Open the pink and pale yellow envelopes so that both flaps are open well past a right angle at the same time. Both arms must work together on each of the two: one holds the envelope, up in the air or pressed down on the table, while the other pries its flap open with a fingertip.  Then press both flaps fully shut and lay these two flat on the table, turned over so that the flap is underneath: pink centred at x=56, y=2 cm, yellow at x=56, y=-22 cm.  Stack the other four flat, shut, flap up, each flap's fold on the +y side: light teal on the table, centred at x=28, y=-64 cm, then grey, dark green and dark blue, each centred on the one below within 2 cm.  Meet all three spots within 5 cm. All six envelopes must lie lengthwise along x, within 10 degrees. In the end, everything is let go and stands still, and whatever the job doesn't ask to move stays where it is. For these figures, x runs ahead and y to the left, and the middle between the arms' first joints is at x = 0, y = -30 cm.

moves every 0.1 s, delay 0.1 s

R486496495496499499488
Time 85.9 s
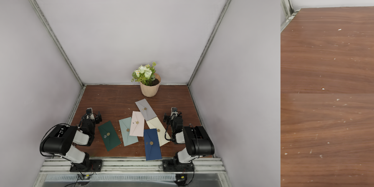C550 R565704373504537593600496497092 L404698374475518595597513523091

R473492490492498499488
R463487487489497498494
R478493490490501498500
R482505486485503497500
R480511482482503496500
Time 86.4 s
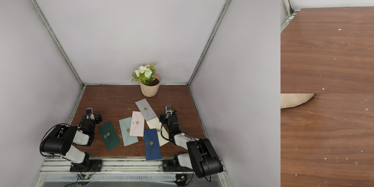C550 R552697371498541591600495505080 L404698374475518595597513523091

R471502481482502496500
R482497487488503497500
R484500485487504497500
R482506482485504496500
R470501481484502496500
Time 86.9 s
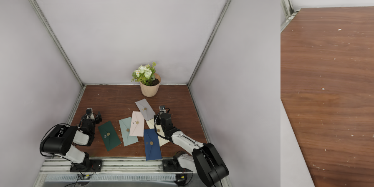C550 R540697366497556583599493509080 L404698374475518595597513523091

R480498487489502497500
R483505486488503496500
R481511483486503495500
R470510482485502495500
R479504487490502496500
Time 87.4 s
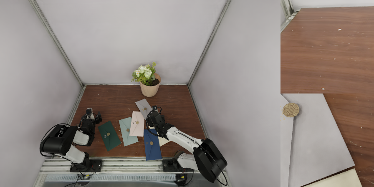C550 R526697361495568573599491515080 L404698374475518595597513523091

R482504487490503496500
R480507485489503495500
R470507484487502495500
R478505487491502496500
R481506487490502496500
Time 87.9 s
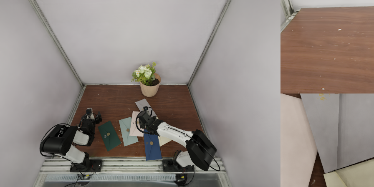C550 R512699357495578562598491520080 L404698374475518595597513523091

R479507485489501496500
R468507483487500495500
R476506485489500497500
R478507484488500496500
R477508482487500495500
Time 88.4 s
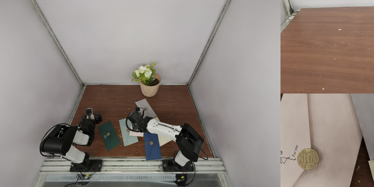C550 R500701353496585553597491523080 L404698374475518595597513523091

R467509481486499495500
R476508482489499496500
R480509481488499495500
R479509481487499495500
R470508482486498495500
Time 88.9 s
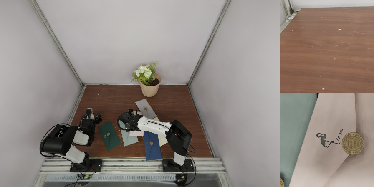C550 R486703348497592540596492527080 L404698374475518595597513523091

R477508482488498495500
R485508482489499494500
R491507484490500494500
R489507486491500494500
R491507486492499495500
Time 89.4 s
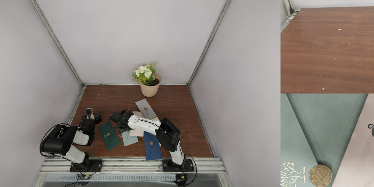C550 R476705345497595530595494531080 L404698374475518595597513523091

R494507487492499495500
R497506489493500495500
R497505491494500495500
R497506491495500495500
R498506490495499495500
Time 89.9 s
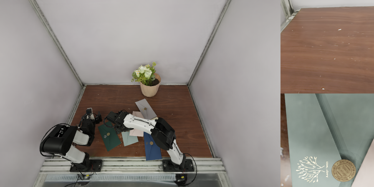C550 R470706342497597523595495532080 L404698374475518595597513523091

R498506490495499495500
R500505492496500496500
R502504494497500496500
R505504495498500496500
R505504496498500496500
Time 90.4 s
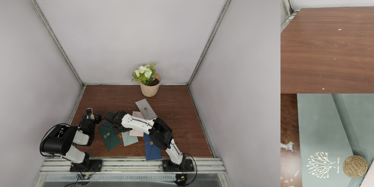C550 R469706341498598520594495533080 L404698374475518595597513523091

R504504496498500496500
R504504496498500496500
R503504497499500497500
R503503497
R502501498
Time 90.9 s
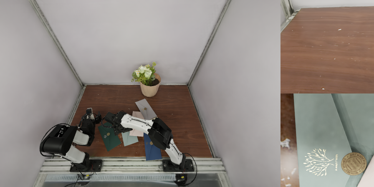C550 R469707340500598519594493533080 L404698374475518595597513523091

hold
hold
hold
hold
hold
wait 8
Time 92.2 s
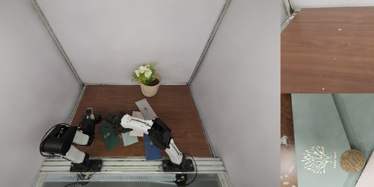C550 R470708340501598519594493533080 L404698374475518595597513523091

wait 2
R497508508500500500494
R494515515500500500494
R492522519
R490522520
R490514520
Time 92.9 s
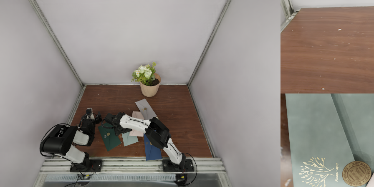C550 R469713341504598518594491533075 L404698374475518595597513523091

R490508516502498503500
R490506512502498504500
R492507509501498503500
R495508507
R498510505
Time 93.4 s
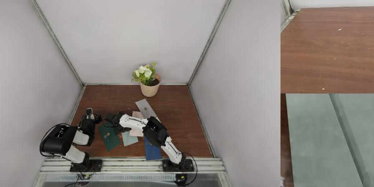C550 R467717345501598519594492533075 L404698374475518595597513523091

R500512504
R500513504
R500514504
R500512504
R500508504
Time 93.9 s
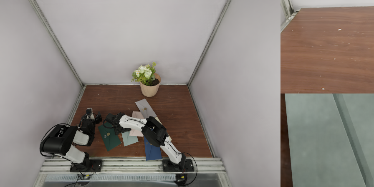C550 R467720345501598519594492533075 L404698374475518595597513523091

R500505504
R500504504
R501504503
R500504503
R501504502
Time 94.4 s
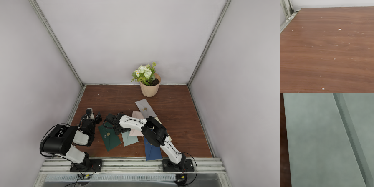C550 R467721346501598519594493533075 L404698374475518595597513523091

R500504501
R500503501
R500503500
R500503500
R500503500
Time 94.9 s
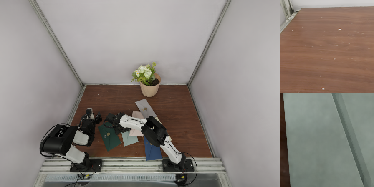C550 R467721346500598519594493534075 L404698374475518595597513523091

R500503500
R500503500
R500503500500500499473
R501503500500500499473
R504502499500500498486
R505502499500500498493
R505502499500500498493
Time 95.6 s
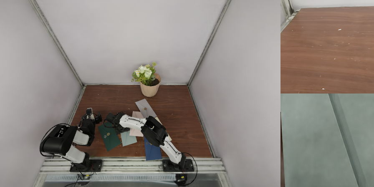C550 R465721346499598519594494534055 L404698374475518595597513523091

R505502499500500498493
R505502499
R505502499
R505502499
R505502499
R505502498
R505502498
R505502499
R505502499
R504499499500500498506
R503495499
R502492500
R501489500
R498488495
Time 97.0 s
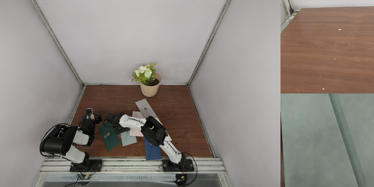C550 R465721346500598519594494534055 L404698374475518595597513523091

R494486491
R489486482
R484485475
R479485468
R478485468
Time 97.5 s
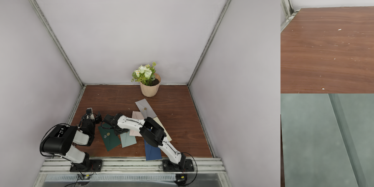C550 R464721343503598519593491535055 L404698374475518595597513523091

R480484474501502503500
R486485484501503503500
R487485487500503503500
R488486487500502503500
R487486486500502503500
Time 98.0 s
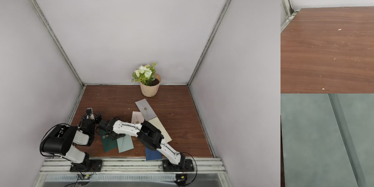C550 R459720335504598519593490535055 L404698374475518595597513523091

R488486485500501504500
R488486486500501504500
R488486486500501504500
R487486486500501504500
R487486487500501504500
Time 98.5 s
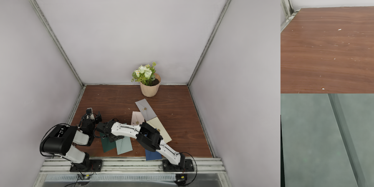C550 R457720332504598519593489534055 L404698374475518595597513523091

R490486490500501504500
R491487492500501504500
R492487494500501504500
R492487494500501504500
R492487494500501504500
R492487494500501504500
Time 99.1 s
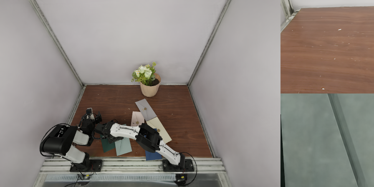C550 R456720330504598520593489534055 L404698374475518595597513523091

R492488495500501504500
R494489497500500503500
R496491499
R498492500
R499493501
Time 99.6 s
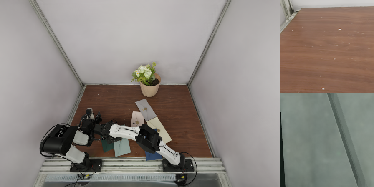C550 R454718329503598519594491534055 L404698374475518595597513523091

R500494501
R500494501
R499494501
R500495501
R500496501
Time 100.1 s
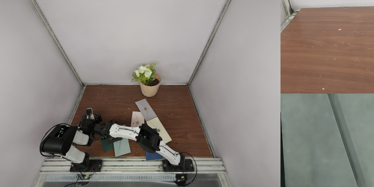C550 R454718329502598519594491534055 L404698374475518595597513523091

R500497501
hold
hold
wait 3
R503490501
R505479502
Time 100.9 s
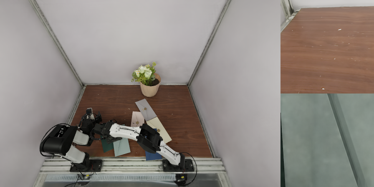C550 R454716329501598520594492534055 L404698374475518595597513523091

R516470506500501500500
R526463510
R539473513500503500500
R547489513499503498500
R548504512499503497500
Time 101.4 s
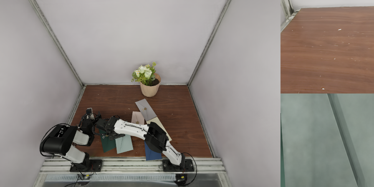C550 R462704332500598520595494531055 L404698374475518595597513523091

R530509508
R526507509500501500500
R526504511501501502500
R536503512500502501500
R526501512
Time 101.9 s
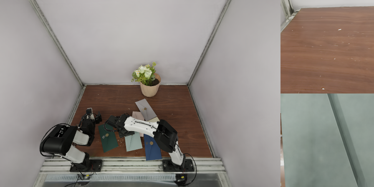C550 R479705335505598519596490527055 L404698374475518595597513523091

R524502513501501502500
R527505511501501501500
R537506510500501500500
R527504510
R527503512501501501500
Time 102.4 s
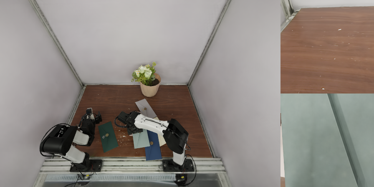C550 R494704339505598519597490522055 L404698374475518595597513523091

R528505512500501501500
R537506511500501500500
R528505510
R527504510500500501500
R529505511500500501500
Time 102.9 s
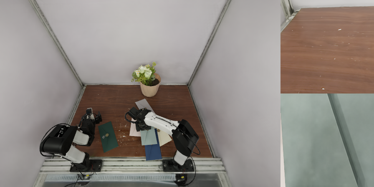C550 R507704343506598519598491517055 L404698374475518595597513523091

R537506511500501500500
R528505509
R526505509
R529505511500499500500
R537506512499500500500
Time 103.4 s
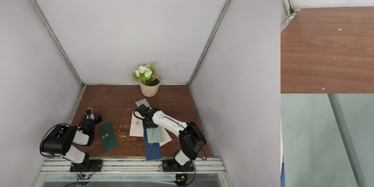C550 R520703347506598519599491514055 L404698374475518595597513523091

R529505510
R527505509500499500500
R529506509500499500500
R536506511
R528506510
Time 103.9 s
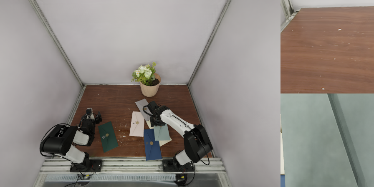C550 R537703352508598519599491508055 L404698374475518595597513523091

R526506510500498500500
R528506510500499500500
R536506512
R528505510500500501500
R526506510
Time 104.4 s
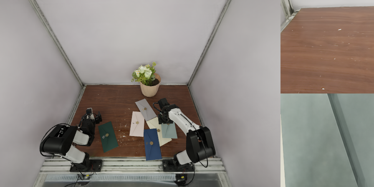C550 R550703355509598518599490504055 L404698374475518595597513523091

R527506510500497501500
R533507512500498501500
R536507514
R529514513
R522521513500496501500
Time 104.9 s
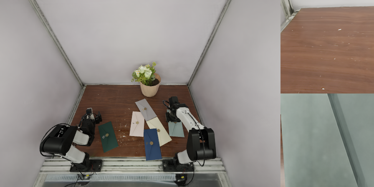C550 R564703358509598518600490501055 L404698374475518595597513523091

R511528511500496501500
R503532507499497501500
R498530505499497501500
R498526505
R498523506
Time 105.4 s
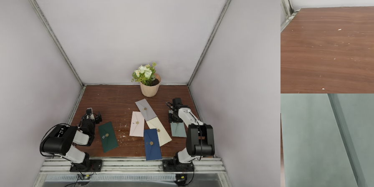C550 R569710360509598518599490502055 L404698374475518595597513523091

R498521505
R498518504
R498518502
R498519502
R497521501
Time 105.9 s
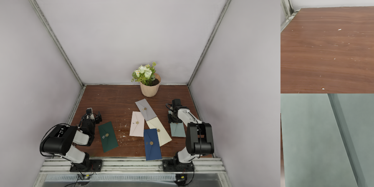C550 R569713361509598520599490503055 L404698374475518595597513523091

R497520500
R498516501
R498513501
R498512501
R497512500
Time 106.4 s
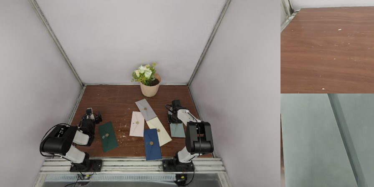C550 R569715361509598520599490503055 L404698374475518595597513523091

R498512499
R498511499
R499506499
R499502501
hold
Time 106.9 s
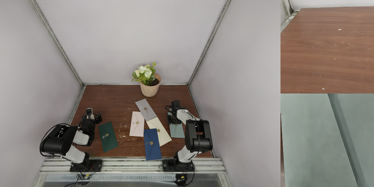C550 R568719361508598518600491504055 L404698374475518595597513523091

hold
R500500501500500500526
R500500501500500500526
R500489500500500500515
R500478499
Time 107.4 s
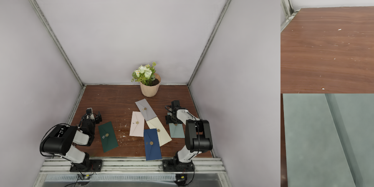C550 R568719361508598519600491504080 L404698374475518595597513523091

R490468504499498500500
R479459510501496500500
R467466514501493500500
R461479512499493501500
R461489511497494501500
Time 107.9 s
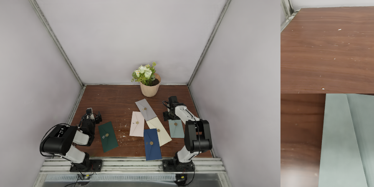C550 R561710366506598521599491512080 L404698374475518595597513523091

R472496507497497500500
R472497508497497500500
R469495510498497500500
R463493517499495500500
R471494513499497500500
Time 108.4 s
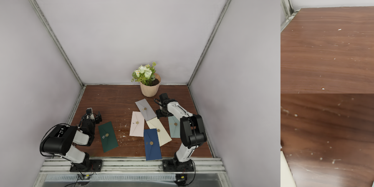C550 R546709372503598520597492523080 L404698374475518595597513523091

R472495511498497500500
R470495511498496500500
R463495515498495500500
R469495510499496500500
R470495510498496500500
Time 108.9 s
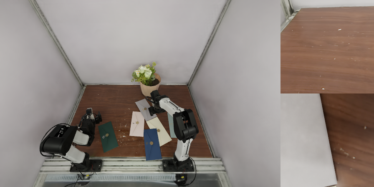C550 R532709379501598520594492532080 L404698374475518595597513523091

R470495510498496500500
R465495515498495500500
R470497509498496500500
R475497506497496499500
R480497504497497499500
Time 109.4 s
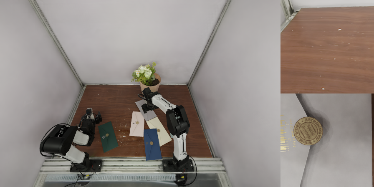C550 R518708385498598521591493541080 L404698374475518595597513523091

R481496505497497499500
R484497503497498499500
R487498500497498499500
R490498499497498499500
R491498499
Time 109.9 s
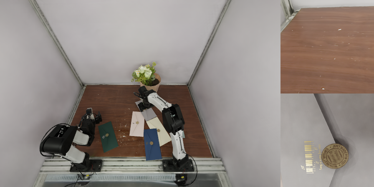C550 R511708389497598520589493544080 L404698374475518595597513523091

R491497500
R491497500498498499500
R491497499
R493498498
R496498497
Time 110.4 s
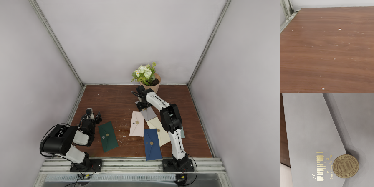C550 R508708390497598520588494546080 L404698374475518595597513523091

R498498497
R499498497
R499498497
R499498497
R499498497
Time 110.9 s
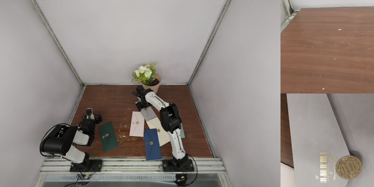C550 R507708390497598519588494547080 L404698374475518595597513523091

R499499498
hold
hold
hold
hold
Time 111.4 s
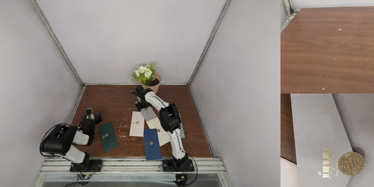C550 R507708389498598517588494547080 L404698374475518595597513523091

hold
R499509505
R498517509
R497517510
R497518511
R497514511503501502500
R497512512504501502500
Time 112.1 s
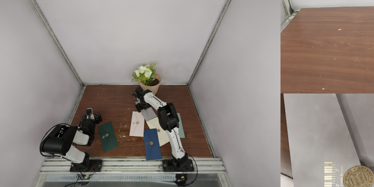C550 R506714390499599515588494547080 L404698374475518595597513523091

R499511509503501502500
R501513505
R503515502
R503515500
R503516500
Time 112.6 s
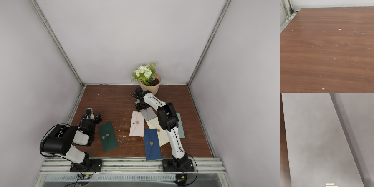C550 R505716392498598518588494547080 L404698374475518595597513523091

R502515500
R502514500
R502511500
R503508500
R503506501
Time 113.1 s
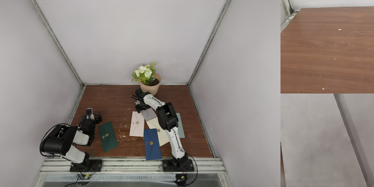C550 R505719392497598518588494547080 L404698374475518595597513523091

R503506500
R503506500
R503506500
R502505500
R501504500
